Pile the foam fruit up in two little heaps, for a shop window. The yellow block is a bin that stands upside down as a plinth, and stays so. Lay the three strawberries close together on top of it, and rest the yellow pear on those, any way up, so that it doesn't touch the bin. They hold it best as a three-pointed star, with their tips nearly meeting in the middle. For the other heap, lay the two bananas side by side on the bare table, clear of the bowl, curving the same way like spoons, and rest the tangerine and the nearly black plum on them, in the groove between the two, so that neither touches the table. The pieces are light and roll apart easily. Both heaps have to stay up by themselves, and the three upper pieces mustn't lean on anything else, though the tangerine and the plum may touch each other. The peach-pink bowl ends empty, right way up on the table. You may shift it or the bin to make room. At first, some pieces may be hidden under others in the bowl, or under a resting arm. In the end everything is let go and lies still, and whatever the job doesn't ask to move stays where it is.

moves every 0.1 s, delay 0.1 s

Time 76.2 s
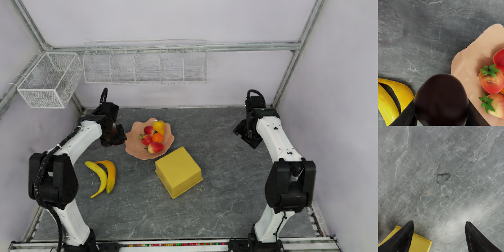C551 R559686382499595531574521437066 L412697386494593537594493533053

L481500475508535502500
L482501476510535502500
L483503477511535503500
L485504478513535504500
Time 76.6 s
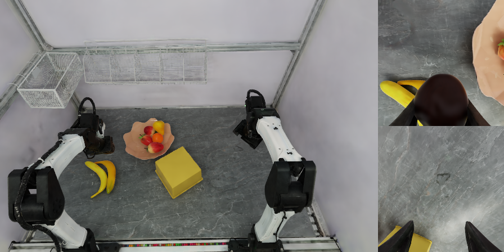C551 R559686382499595531574521437066 L402699376501591541600495507053

L494501488511528503500
L496501491512526503500
L497502494512524503500
L497505490511523503500
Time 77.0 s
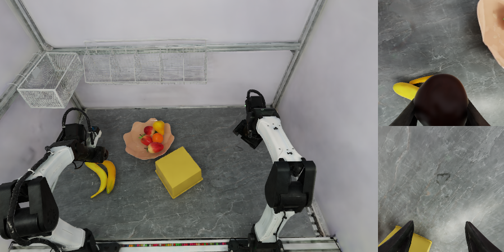C551 R559686382499595531574521437066 L398702371507588546599499485052

L497501493510518502500
L502500497510517501500
L504500499510516501500
L504502498509514501500
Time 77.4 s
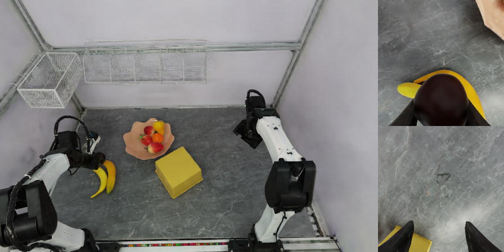C551 R559686382499595531574521437066 L395705368510587549597503475052

L503502498508513501500
L503501499508512500500
L503500498508511500500
L504501498508511500500
